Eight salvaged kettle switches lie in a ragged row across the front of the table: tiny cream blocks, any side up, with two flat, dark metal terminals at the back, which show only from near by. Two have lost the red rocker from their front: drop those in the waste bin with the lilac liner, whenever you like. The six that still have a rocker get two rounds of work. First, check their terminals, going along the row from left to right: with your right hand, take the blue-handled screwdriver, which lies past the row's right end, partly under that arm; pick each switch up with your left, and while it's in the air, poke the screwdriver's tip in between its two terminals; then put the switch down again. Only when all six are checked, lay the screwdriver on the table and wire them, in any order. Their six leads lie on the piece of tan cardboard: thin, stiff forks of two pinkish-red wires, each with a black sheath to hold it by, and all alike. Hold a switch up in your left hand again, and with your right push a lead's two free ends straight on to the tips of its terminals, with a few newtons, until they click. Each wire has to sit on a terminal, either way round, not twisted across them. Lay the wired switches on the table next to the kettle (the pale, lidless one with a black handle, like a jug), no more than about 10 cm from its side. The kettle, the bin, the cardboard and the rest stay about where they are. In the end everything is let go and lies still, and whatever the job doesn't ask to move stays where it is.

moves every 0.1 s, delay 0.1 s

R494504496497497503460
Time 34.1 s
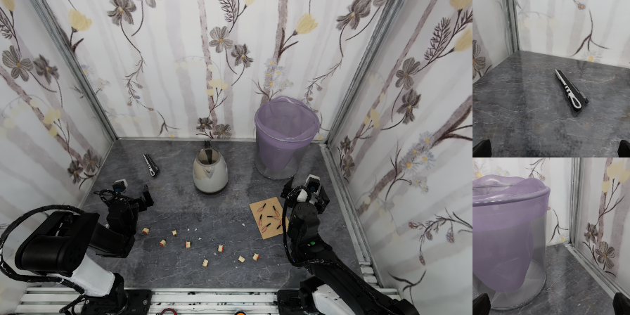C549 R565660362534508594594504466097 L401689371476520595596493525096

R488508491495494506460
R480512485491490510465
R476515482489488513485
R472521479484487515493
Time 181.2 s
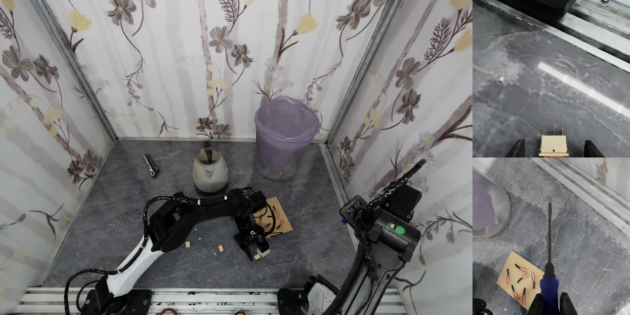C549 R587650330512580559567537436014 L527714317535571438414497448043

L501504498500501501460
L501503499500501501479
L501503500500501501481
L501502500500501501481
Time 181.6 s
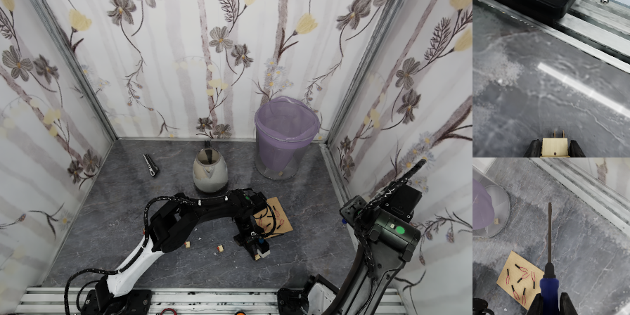C549 R587650330512580559567537436014 L527714316534571438414496449021

L500502500500500501481
L499503500
L499503500
L499502500
L499502500
L499502500
L499502500
L499502500
L499502500
L499502500
L500502500
L499502500
L499502500
L499502500
L499502500
L499502500
L500502500
L499502500
hold
R490502503498492500490 L498487502
R481505506496483500490 L497473505
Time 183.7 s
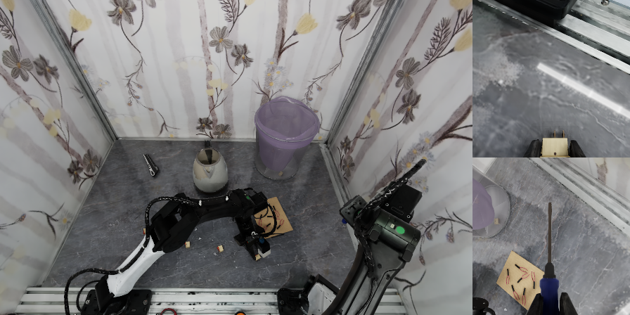C549 R587650330512580559567537436014 L527714316534570438414496449021

R469508509495471500490 L494458512503497496490
R461512511493463501490 L492444519505495490490
R455514510493457501490 L490435525508492481490
R451514509494454502490 L490426536512488472490
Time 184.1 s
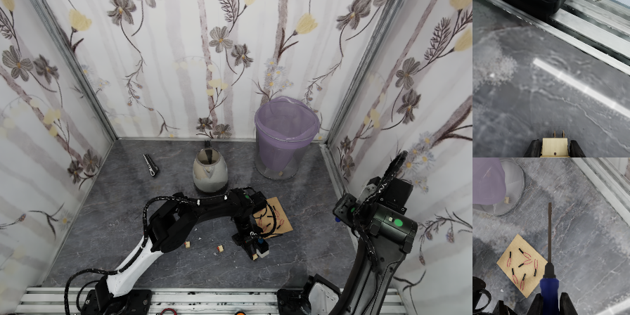C549 R579653334495583556584534458014 L523711317533573440415495447021

R449513508496453502490 L491425545516485466490
R449512507497452503490 L494429549519484463490
R448511506499452504490 L496432551521485462490
R448511506500452506490 L496432553522486461490
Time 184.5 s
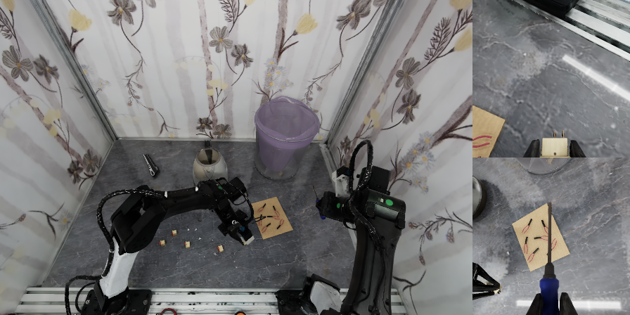C549 R564658339467584543594534505014 L513698331560570462429525434021

R447511505501452507490 L495430554524487460490
R447509504502452508490 L494428554525488460490
R446507504503453510490 L493425552527490461490
R446507503504453512490 L493421550529492461490
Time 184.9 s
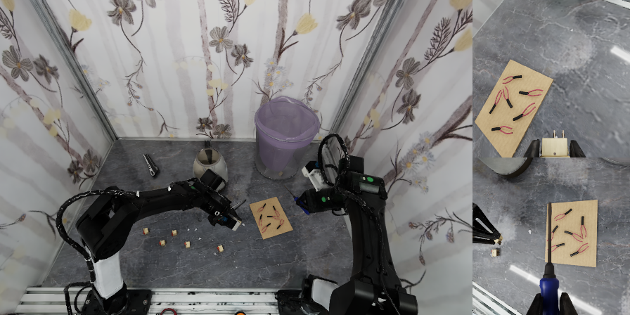C549 R552662343449582526583537543014 L507691344578560484448550431021

R445507503504456513490 L492419549531494462490
R445506503504458514490 L490416548533495463490
R450503503502471512490 L500418535528498470490
R456500503500483509490 L509421522523502476490
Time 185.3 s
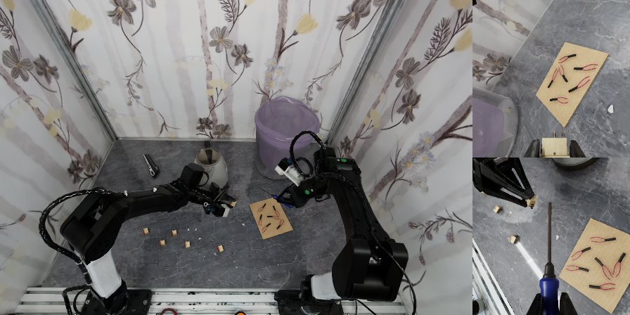C549 R537666348436576506554540574014 L503682359591542506470574439021

R470497498498493507490 L512431508517505482490
R482495497497497505490 L509440504514505486490
R491497495495500505490 L507445502512505488490
R493498493494500504490 L506449500511505488490
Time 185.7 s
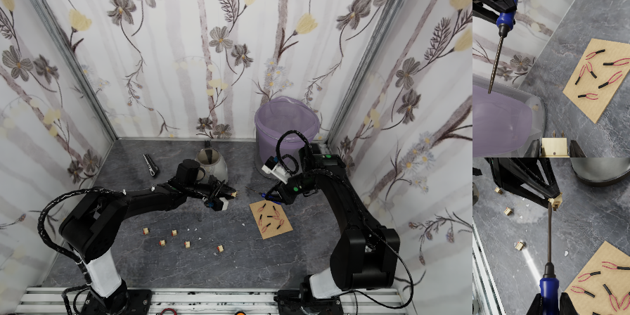C549 R531666350434575505548538579014 L504677362593536509475579444021

R494499492493500504490 L506449500511505489490
R494499491493500504490 L506450500511505489490
R495500491493500503490 L504455499510505490490
R496500492494500502490 L502465498507504493490
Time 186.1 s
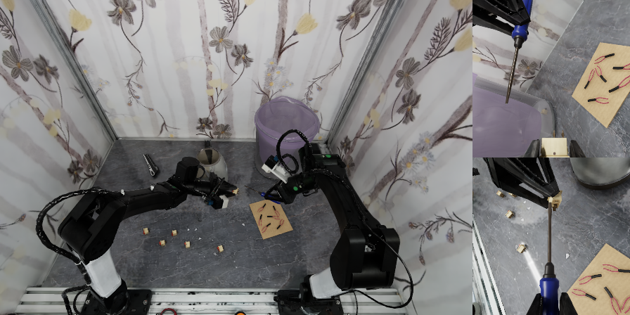C549 R530665349432573504548541578014 L505669362595529508479584449021

R497500494496500501490 L500483499503502496490
R498500496
L499506501
L499507501
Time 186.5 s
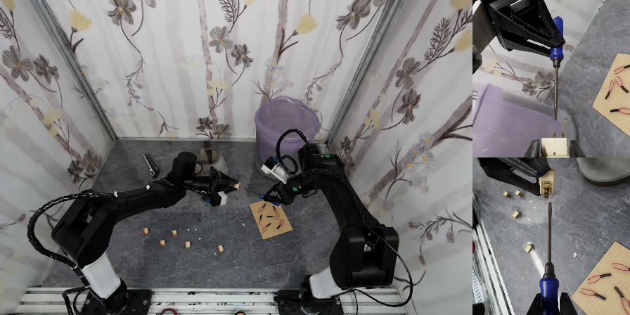C549 R529665348431572501547544576014 L506663361597524507481587453021

L499507501
L499507501
L499507501
L500507501
L500507500
L499507501
L499506501
L499506501
L500507500
L500506500
L499506500
L499504500
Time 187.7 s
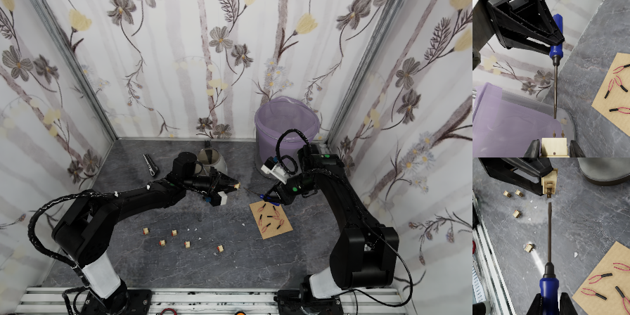C549 R529665347431572501547544576014 L506664361597525507481586453021

L499503500
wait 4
R498502502500499500490
R496503503499498500490
R494505504498497500490
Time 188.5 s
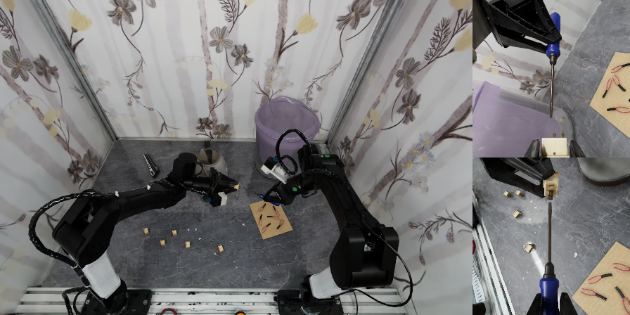C549 R529665347431572500547544577014 L506664361596525507481586452021

R496504505
R498503505
R500500504
R500499503
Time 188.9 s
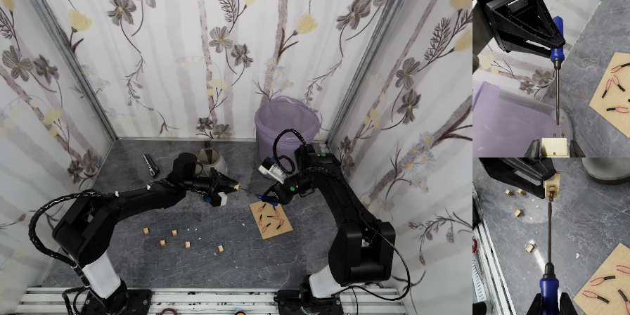C549 R528667348431572498546546576014 L506665361596526507481586452021

R500500503
R500500502
hold
hold
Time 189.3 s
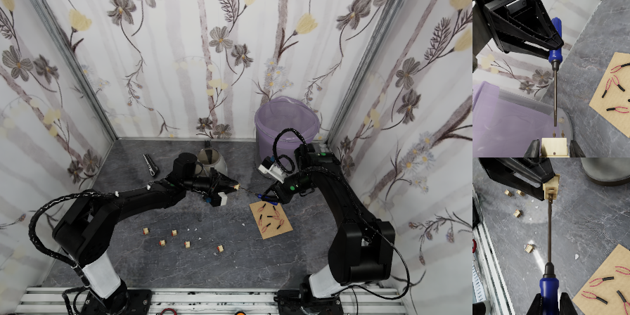C549 R528666349431572498546545577014 L506665361596526507481586452021

hold
hold
hold
hold
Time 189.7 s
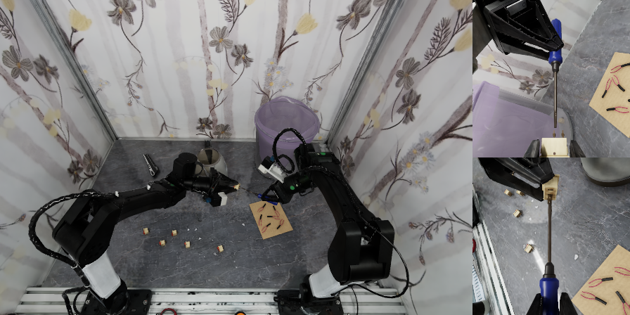C549 R528666349431572498545545577014 L506665361596526507481586452021

hold
hold
hold
R500501501
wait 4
R498501501
R497501502499499500490
R496501503
R495501504
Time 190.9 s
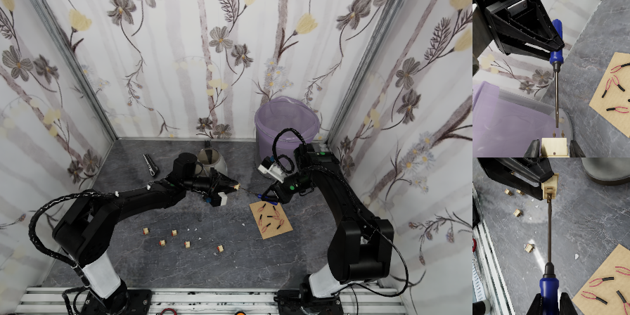C549 R527667349431572497545546577014 L506665361596526507481586452021

R495500502
R495499502500499500490
R496499502
R497499502
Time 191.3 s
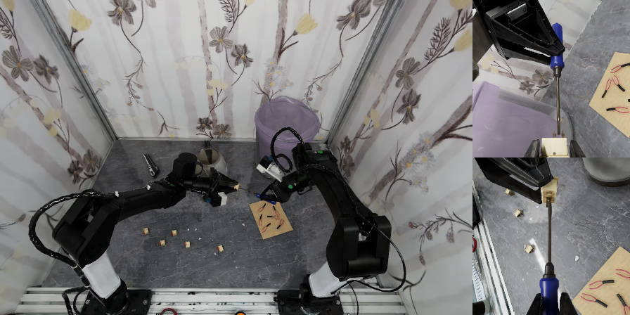C549 R526667350431572496544546577014 L506665361596526507481586452021

hold
hold
hold
hold
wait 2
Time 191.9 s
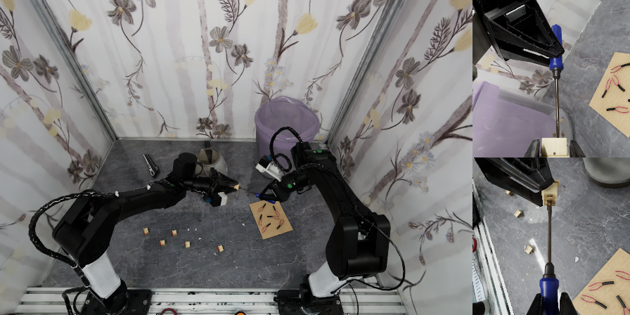C549 R526667350431572496544546577014 L506665361596526507481586452021

hold
hold
R505500499
R510499497
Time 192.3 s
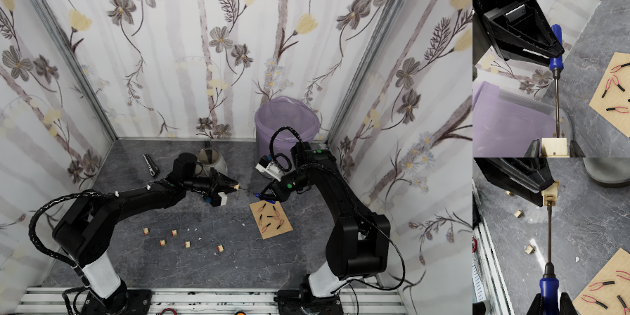C549 R526667350431572496544546577014 L506665361596526507481586452021

R516501493501501500490 L498506495496498501490
R521503489 L496511490492496502490
R524507483503500499490 L503521475478490506490
R524509477505498499490 L511522465466483509490
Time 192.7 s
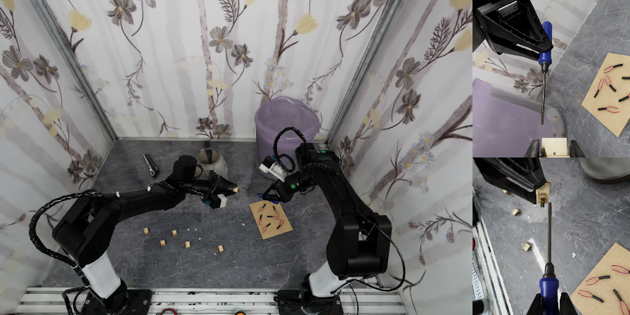C549 R531668350431573498546546576014 L504672359595530507479580443021

R525513471508497497490 L522518455460478511490
R526517470510497496490 L525517454457473512490
R527522469511497495490 L522522458457467514490
R528525472513497494490 L519528461457464515490
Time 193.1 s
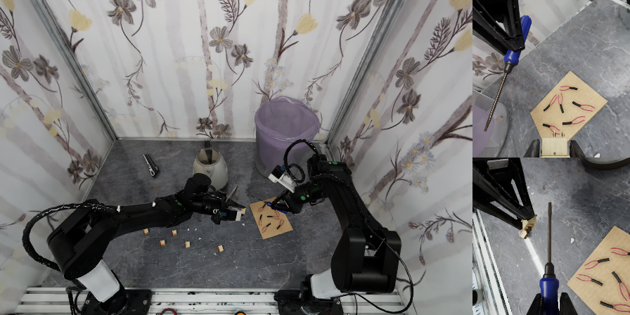C549 R538672341432573502546541579014 L514680340589546506481547414021

R529528474513497493490 L518531463461461515490
R529530474514497493490 L518530464465459515490
R528530474514497492490 L518532468471457513490
R527531473514496492490 L520535472475455512490
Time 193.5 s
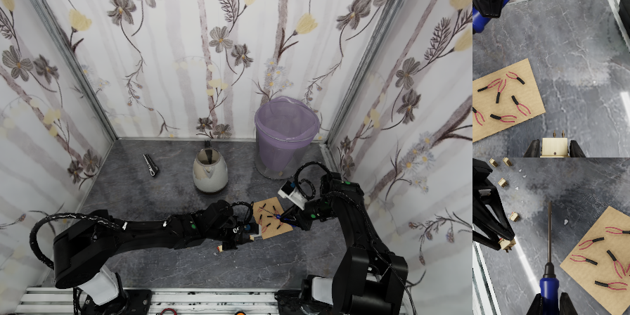C549 R546680333434574511548530582014 L521693322575566509504510401021

R526531474514496492490 L516532487485464506490
R526532474513495492490 L512526499493474501490
R524533473512495492490 L508519510499483497490
R523533472512494492490 L508514515503488495490
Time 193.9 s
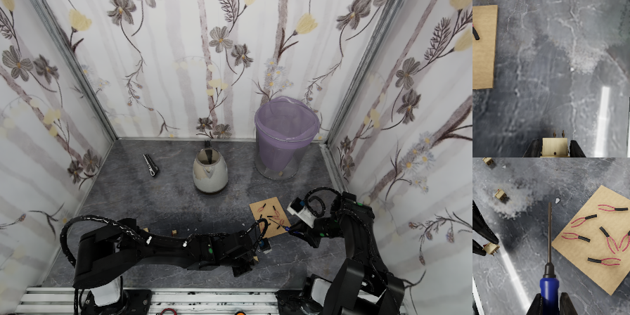C549 R554688327437575522550517585014 L523707314563576516528497404021

R520533472511494492490 L507513511504493495490
R518533473511493492490 L507511509504495495490
R514532477508493493490 L508507509504496494490
R511531479506493494490 L508504508504497494490
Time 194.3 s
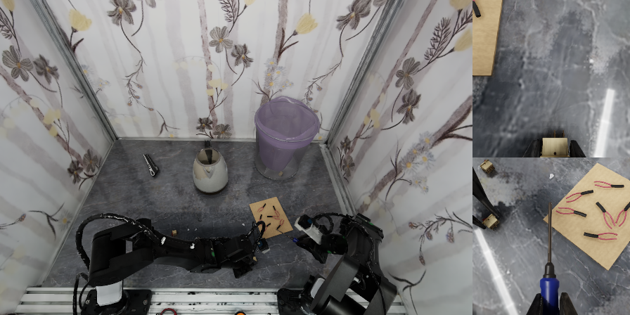C549 R561697321441575531551505586014 L523714316563575519532497405021

R506531482503493495490 L506502507504497496490
R503531484501495496490 L503502506503497498490
R500532487500495497490 L501502505502497499490
R500533489499497498490 L500502505502497500490
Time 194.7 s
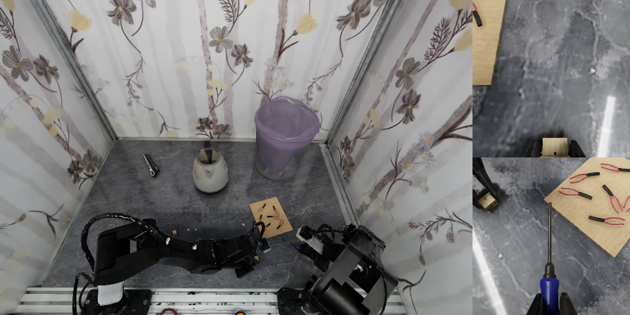C549 R563704319442575532548500588014 L525714316566572520532497405021

R499531490498498498490 L500502505502498500519
R499529491498498498490 L500502504502498500519
R499525492498499498490 L499502504502498500517
R498523491498499498490 L501498503
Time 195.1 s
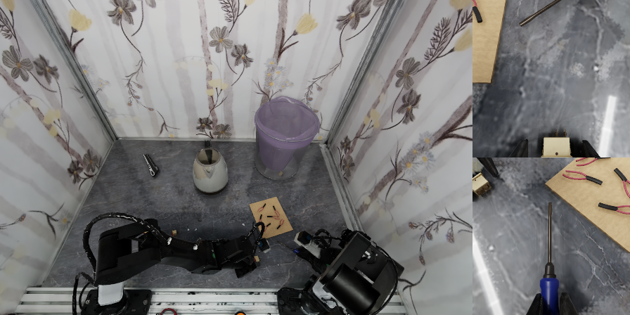C549 R563712319442575532547500588014 L524716317565573521533498406039

R498516490498499498490 L502495503
R497511490497499499490 L503495502
R496507489497499500490 L503495501
R495506488496499500490 L502496500
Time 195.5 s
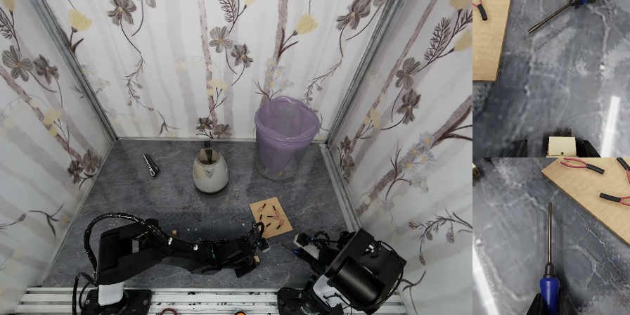C549 R564715319443575533547497588014 L524715317565573523534499406039

R494506487495499501490 L502497500
R494505487495499501490 L501497500
R494504488496499501490 L501497500
R495503491497500501490 L501498500
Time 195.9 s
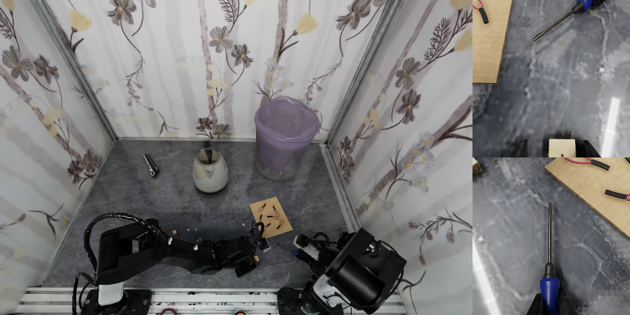C549 R563716318443576531546498589014 L524715318565572523534499406039

R496501494 L501498500
R497500496 L501498500
R497500497
R497500497 L501498499
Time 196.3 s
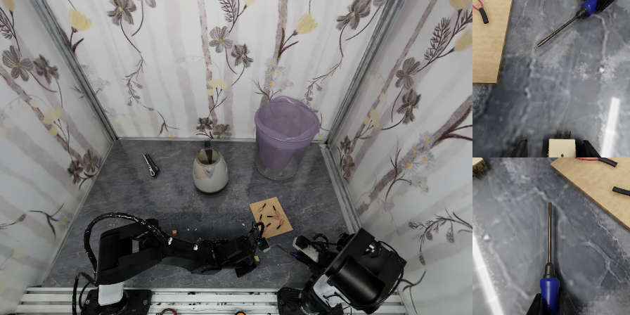C549 R563716317443576531546499589014 L524715318565572523534499406039

R498500498 L501498499
hold
hold
hold
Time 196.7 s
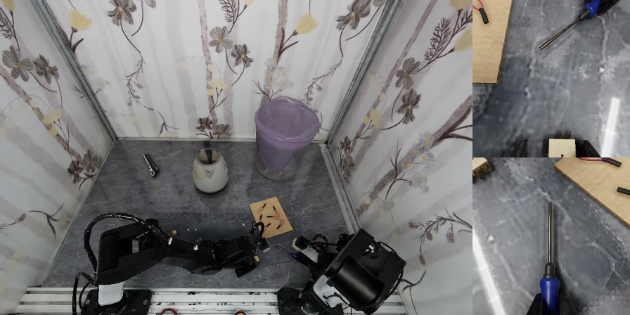C549 R562716316443576530546500589014 L524715318565572523534499406039

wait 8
R500500501500500500519
R500500501500500500519
R500500501500500500515
hold
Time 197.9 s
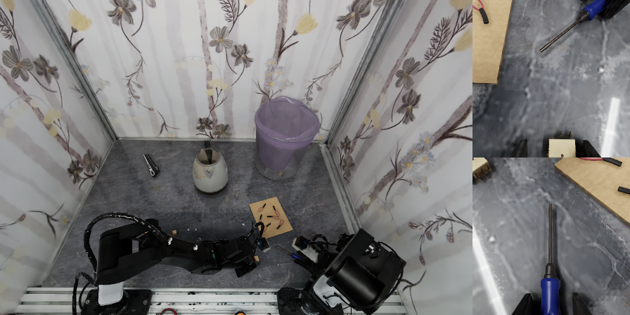C549 R562716316442576530547501588031 L524715318565572523534499406039

hold
hold
R503489500 L492486501
R505478499 L484472502500499500500
R501467506499489497500 L462466504501498499500
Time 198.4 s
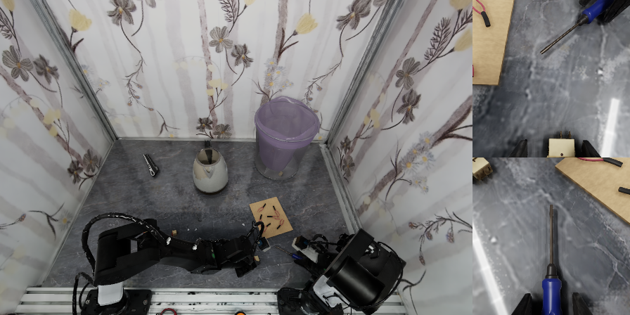C549 R562714316442576530547501588031 L524710317567571523534499406039

R496462511498478494500 L442473507
R486468516496466491495 L425492511500496503500
R481476516495462490495 L422503512500497504500
R478484519495461487500 L424508510500498503500
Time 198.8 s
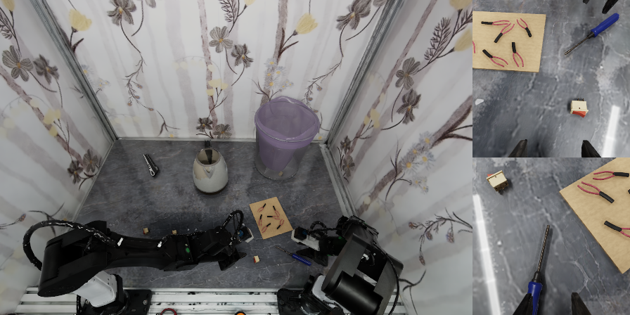C549 R559703323444582508511498599027 L501698322569566529541498409039

R479489523496461485500 L426507509
R476491532500461480500 L428505509500501502500
R474492540503461478500 L429506507500501501500
R471496548508464475500 L431509503499503502500
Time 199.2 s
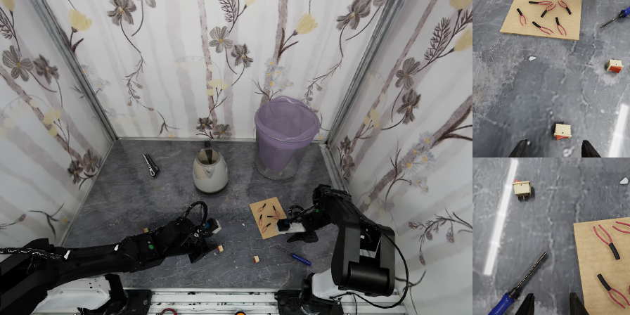C549 R550701332458590487469499595027 L480695328569563536546499411039

R470500553511467474500 L433513500498504503500
R478511544510477479500 L439515496497506503500
R487520537509487485500 L445517492495507503500
R499517524507495491500 L453518488494509502500
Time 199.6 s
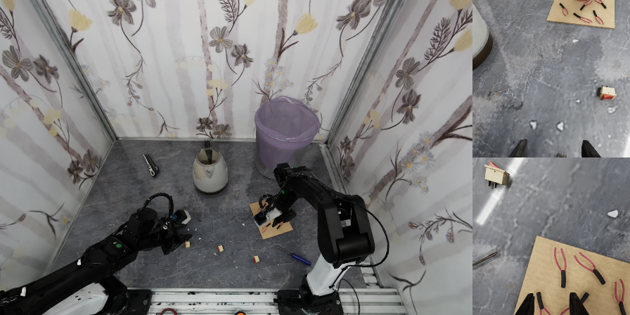C549 R540704344483597482441504581027 L455694334567560544553502415039

R502508519507498495500 L458517486494510501500
R500500517507499498500 L461515485494510500500
R499498514506499499500 L463510487495510498500
R498498513505499499500 L463505491497510496500
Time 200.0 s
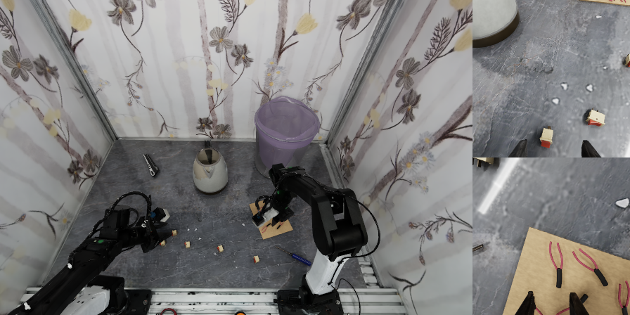C549 R541706346485598484441505581027 L440697335565563544555501417039

R498498512505499499500 L462500495498510495500
R498498511505499500500 L461498496500510494500
R499499507503500500500 L462498496502510493500
R499500504 L463502495502509492500
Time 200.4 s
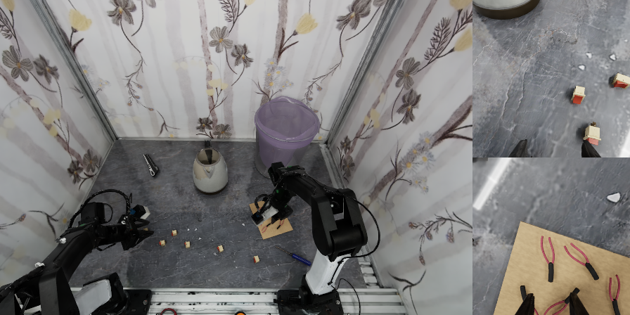C549 R540705348486598488441502580027 L422699338564564542556498417039

R500499502 L464504496503508492500
L477513495502508492500
L488521494502507492500
L502516492501506492500
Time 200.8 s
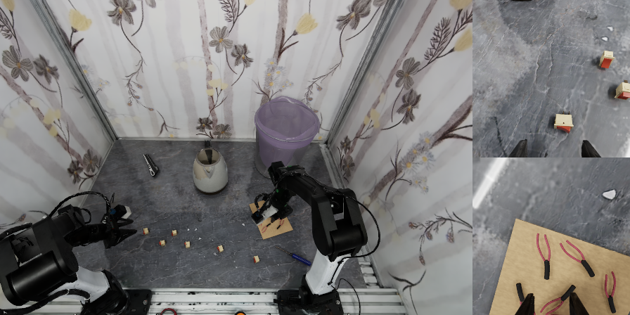C549 R540705349486598488441501580027 L409704339566563541553500415039

L506507494501504493500
L507499496501502493500
L508498496499501492500
L509497495498500491500
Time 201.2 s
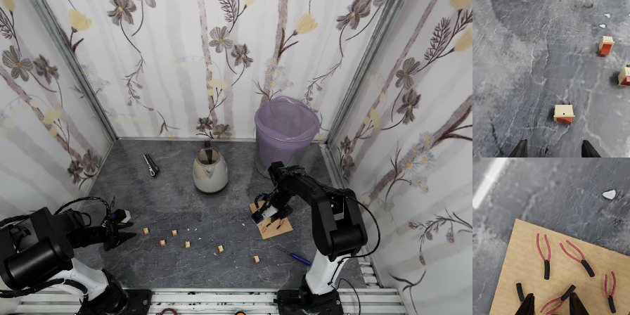C549 R540705349486598488441501580027 L409706339567562540550503413039

L509497495498500491500
L508497495497499492500
L506497496497499494500
L504498497498499496500
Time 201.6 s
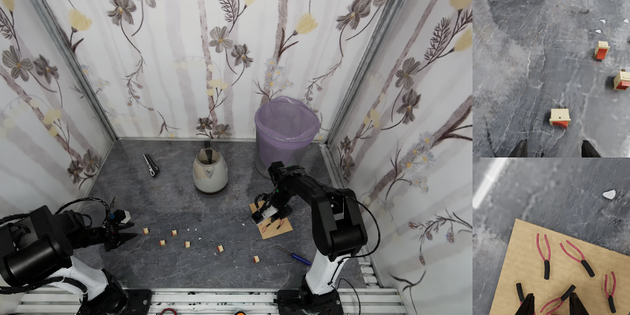C549 R540705349486598488441501580027 L410706338571559540550499413039

L502499498499500497500
hold
hold
hold
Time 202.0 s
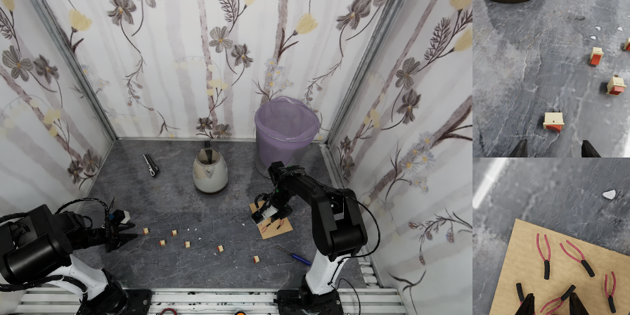C549 R540705349486598488441501580027 L411706337572557539550496413039

hold
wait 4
R504505501 L506508503
R507510502500502500500 L512515506500501501500
R504516500 L516521508
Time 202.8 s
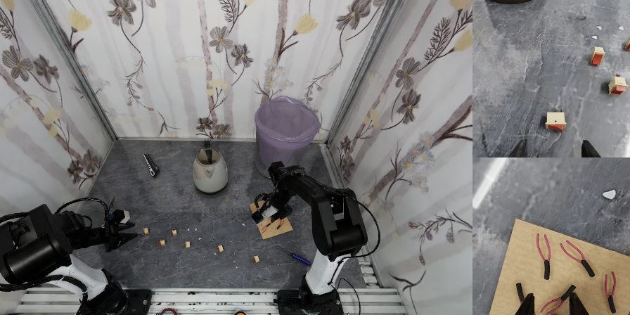C549 R540706349486598488441501581027 L411706339571558540550499413039

R502521499 L519523507
R499521497 L514519507
R498520499 L510514507
R497517500 L507510506
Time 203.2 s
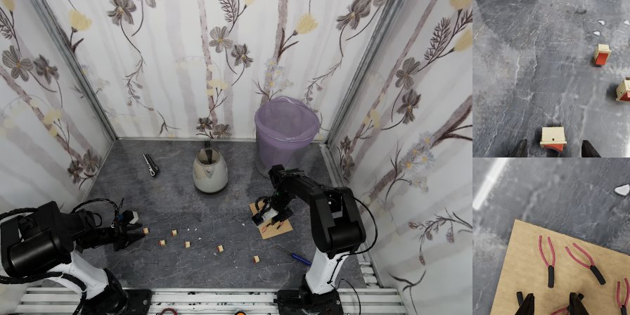C549 R541710348486598488442502581027 L416712340572558538548498412039

R498516501 L507508504
R497515500 L507507502
R497512499 L507507500
R497512498 L507506498
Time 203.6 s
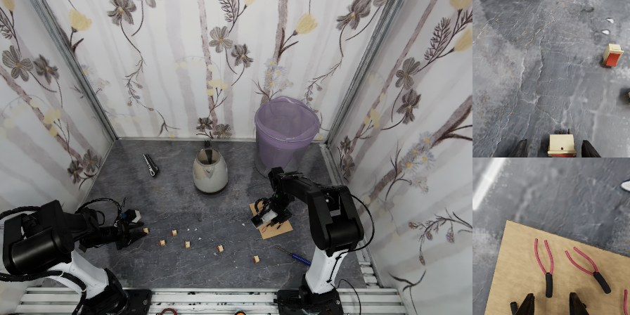C549 R541714349486598488443502582027 L416713342571558539549499413039

R497513497 L506505497
R497513497 L506504497
R498510497 L506504497
R498507498 L506504496
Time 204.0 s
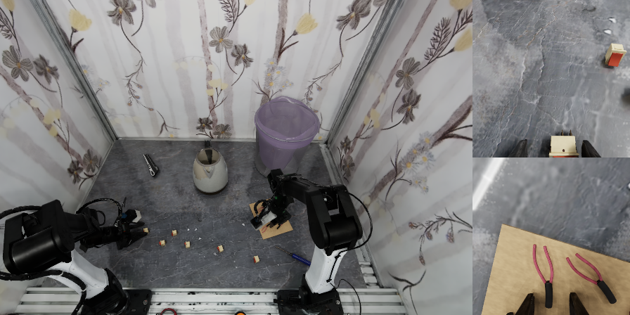C549 R540716348486598489443501582027 L416713342571558540550498413039

R498505498 L505503497
R499505497 L503501498
R498505497
R499505497
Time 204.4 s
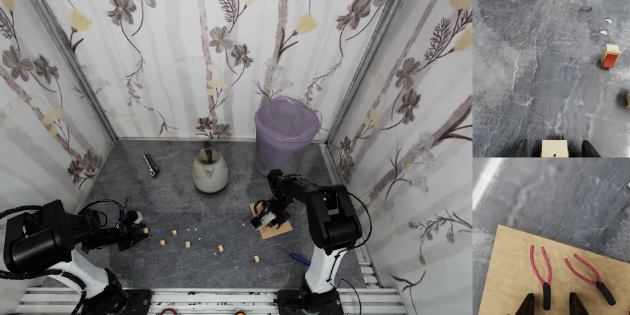C549 R540716349486598489443501582027 L418714341572558539550497413039

R499504497499499500473 L500500500500500500461
R499504497499499500473 L500500500500500500461
R500505496499499500491 L500500500500500500480
R500505497 L500500500500500500480
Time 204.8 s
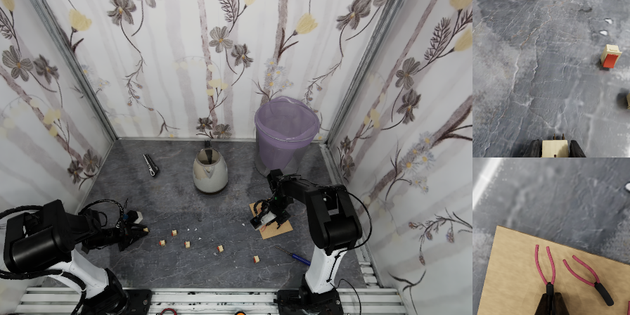C549 R540716349486598490443500582004 L418714341572558539550497413021

R500505497 L500500500500501500480
R500505497
R500505497
R500505497
R500505497
R500505497
R500505497
R500505497
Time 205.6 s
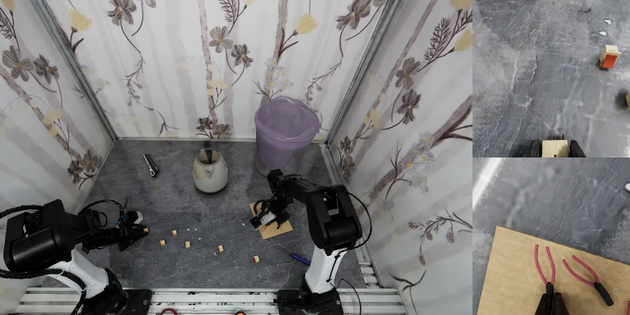C549 R540716349485598490443500582004 L418714341572557539549497413021

R500505497
R500505497
R500505497
R500505497
